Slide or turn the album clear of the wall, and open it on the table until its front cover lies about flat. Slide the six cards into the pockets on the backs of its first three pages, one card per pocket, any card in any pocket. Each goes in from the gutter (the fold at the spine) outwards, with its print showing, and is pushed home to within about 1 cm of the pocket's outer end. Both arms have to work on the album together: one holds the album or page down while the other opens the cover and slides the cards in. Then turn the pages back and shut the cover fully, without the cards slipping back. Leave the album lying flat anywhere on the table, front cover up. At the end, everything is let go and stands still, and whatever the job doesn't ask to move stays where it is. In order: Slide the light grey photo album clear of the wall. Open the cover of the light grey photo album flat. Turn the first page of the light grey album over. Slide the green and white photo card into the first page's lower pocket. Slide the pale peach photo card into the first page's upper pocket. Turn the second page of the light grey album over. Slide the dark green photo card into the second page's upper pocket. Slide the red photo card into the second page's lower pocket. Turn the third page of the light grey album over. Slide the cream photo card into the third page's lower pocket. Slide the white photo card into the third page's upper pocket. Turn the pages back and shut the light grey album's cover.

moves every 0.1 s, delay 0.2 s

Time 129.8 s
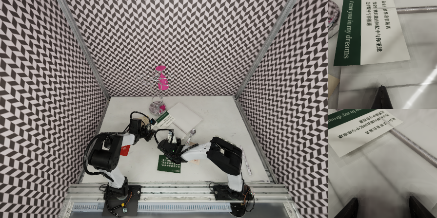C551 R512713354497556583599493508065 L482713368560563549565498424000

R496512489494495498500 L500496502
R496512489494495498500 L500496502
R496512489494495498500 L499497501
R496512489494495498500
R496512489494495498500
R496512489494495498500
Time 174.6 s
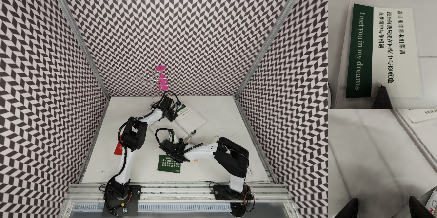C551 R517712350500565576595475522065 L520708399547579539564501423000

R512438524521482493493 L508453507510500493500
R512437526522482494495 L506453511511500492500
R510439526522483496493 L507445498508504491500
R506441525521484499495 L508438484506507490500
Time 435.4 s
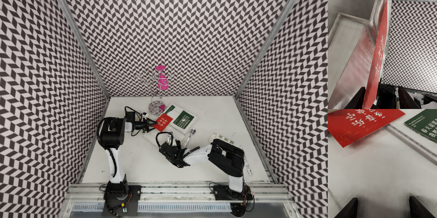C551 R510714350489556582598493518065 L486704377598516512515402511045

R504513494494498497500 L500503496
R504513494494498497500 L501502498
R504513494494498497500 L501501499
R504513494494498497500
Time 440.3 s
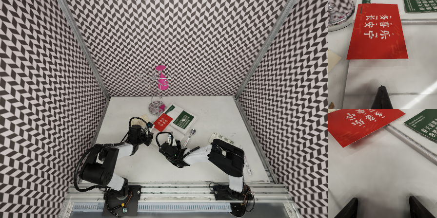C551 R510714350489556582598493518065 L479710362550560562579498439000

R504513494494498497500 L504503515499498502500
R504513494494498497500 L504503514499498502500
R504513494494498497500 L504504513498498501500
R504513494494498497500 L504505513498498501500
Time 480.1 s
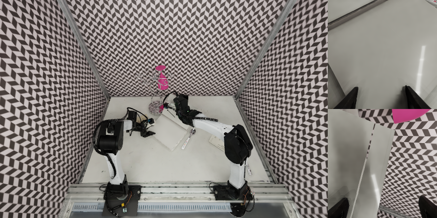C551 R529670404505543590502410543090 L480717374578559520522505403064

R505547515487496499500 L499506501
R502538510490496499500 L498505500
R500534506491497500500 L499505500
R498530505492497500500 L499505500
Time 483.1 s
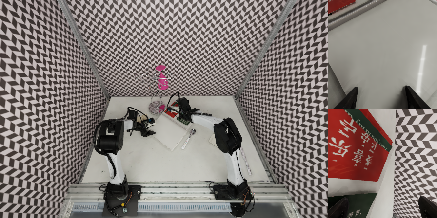C551 R533696411501563578504422563090 L480717374577561520522504403064

R475475472498502518500 L482438516501497494500
R466480471497501518484 L474445519501497493489
R462485470496501518484 L470452518500498493489
R462486472497502518492 L471459518500500492493
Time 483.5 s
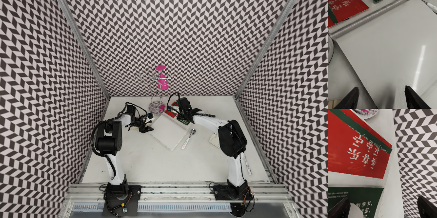C551 R529692405494565575518426565083 L476708378574564520526500404062

R459485474497503518486 L470470518499501491492
R457482477498503519486 L470478515498502491492
R455481480499503519492 L471479515499502491500
R454485483499503518487 L470478516500502490492
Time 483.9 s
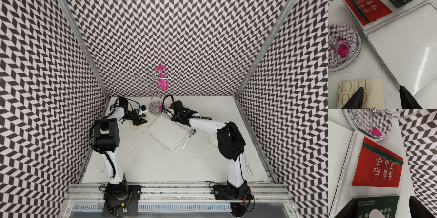C551 R518692397486568572529434569061 L465701388573564523531498405048

R453491484498503517487 L470478517501501490492
R453499485497503515493 L470480517501501490495
R453506485496503514488 L470485515500500490492
R454509484496503514488 L471488515500500490492
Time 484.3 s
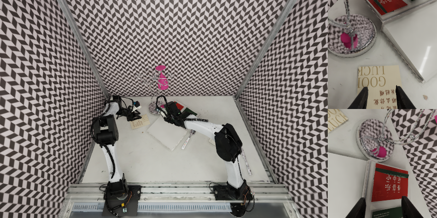C551 R504688392476565572542440568045 L454702396574563523533495406039

R455507485497503514493 L472489513500500489500
R454505486497503515487 L477497508500499489500
R452503488498502515487 L481504502499498489500
R452502489498502516493 L486508499499498488500
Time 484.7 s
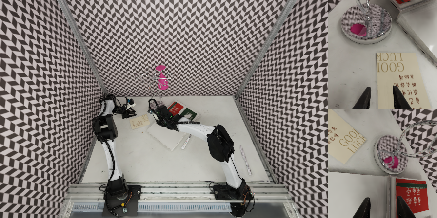C551 R490691387469565569550449570030 L443707403575562523535492407031

R451504489498502516488 L492497501502499490500
R450505489498503517488 L496485503504499491500
R450505490498503517494 L499474502506500492500
R450506489498503518493 L500470504507500493500
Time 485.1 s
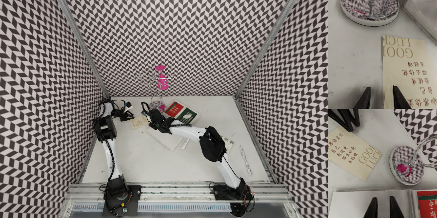C551 R477695384463564568557458571011 L438716403577561520537484408031

R451506490498503520494 L500472503507500493500
R453506491498503520500 L500474502506499493500
R455508492498503521500 L500476502506499493500
R458507493498503521500 L500479502505499495500
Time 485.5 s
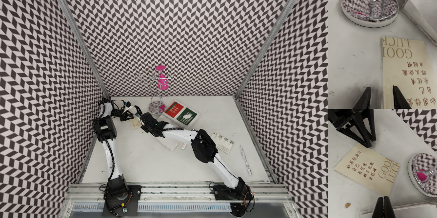C551 R463699381456560566565470570000 L438715403578560520536484408031

R463506493498502520500 L501482502504500497500
R470505494498502520500 L502485501503500498500
R476503495499502520500 L502487501
R480501496500502519500 L501490501
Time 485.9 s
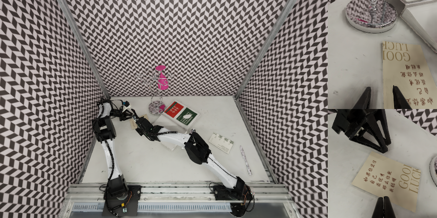C551 R453705379449556566571484569000 L438712403580555522536484408031

R483503496500501516500 L500496501
R487509495500500511500 L500503500
R489512494500499507500 L500507499
R492513493501499504500 L500507499
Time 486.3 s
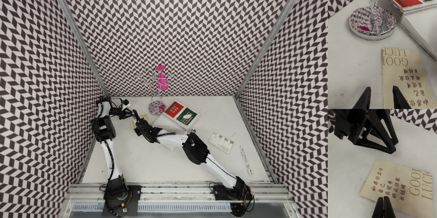C551 R449706380443549567575496566000 L438708404581554524536487408031

R493513493501499503500 L500507499
R494512493 L500507499
R494510493 L500507499
R494508493 L500507499
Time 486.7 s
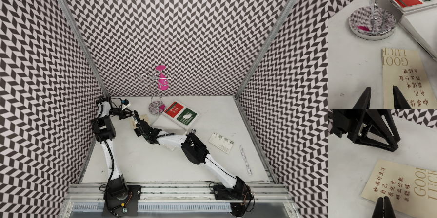C551 R448708380442547566575499566000 L438708404581554524536487408031

R494506493 L500506499
R494506493 L500506499
R494506493 L500506499
R494506493 L500506500
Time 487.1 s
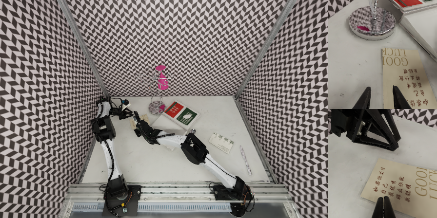C551 R448709380442547567575499566000 L438708404581554524536487408031

R495506494 L500505500
R498504496 L500504501
L500504501
R501498502 L500504500
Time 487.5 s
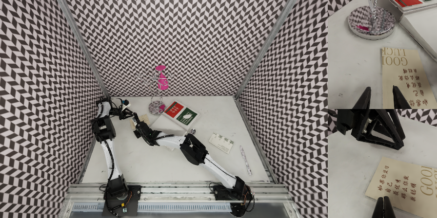C551 R447711378441546566574500567000 L438708404581554524536487408031

R501496502 L500503501
R501497502
R501497502
R501498502
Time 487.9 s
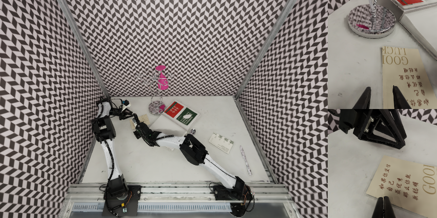C551 R447711377440546566574500567000 L438709404581554524536486408031

R501498502
R501498502 L500498501
R500498501 L499498501
R500498501
R500498501
R500498501
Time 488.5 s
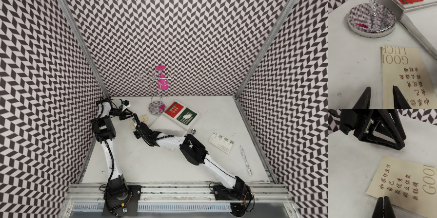C551 R447711377440546566574500567000 L438710404581554524536486408031

R500498500
R500498500
R500498501
R500507497
R500516493
R500520494
R501523494
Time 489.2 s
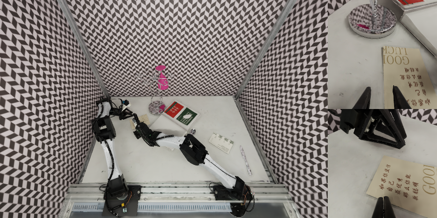C551 R447711377440545566574500567000 L438709404580554524536487408031

R500522495 L501509495
R500520495 L501516492
R500518495 L501520490500499500500
R500516495 L500510495503499501500
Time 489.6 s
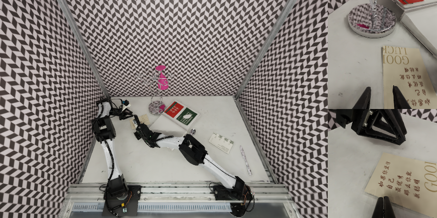C551 R447714377440545566574500567000 L438711403581554523536485408031

R500517495 L498500502506499503500
R500519495 L496496505507499504500
R500519495 L496496504506499504500
R500519495 L497499503505499504500
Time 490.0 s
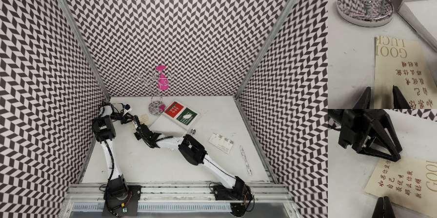C551 R447715377440544567574500567000 L439718400582553522536481409031

R500519496 L497502502504500503500
R500516496 L497501502503500503500
R499515497 L497504501503500503500
R499514498 L497506500502500503500
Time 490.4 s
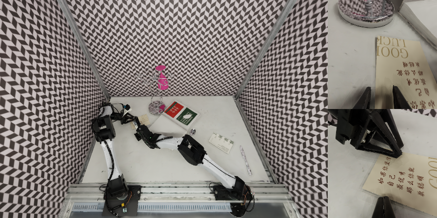C551 R447718377440545566574500567000 L439718400582553523537483409031

R499514498 L498508500502500503500
R499515498 L498509499502500503500
R500515498 L498509498502500504500
R500515497 L497509498501500504500
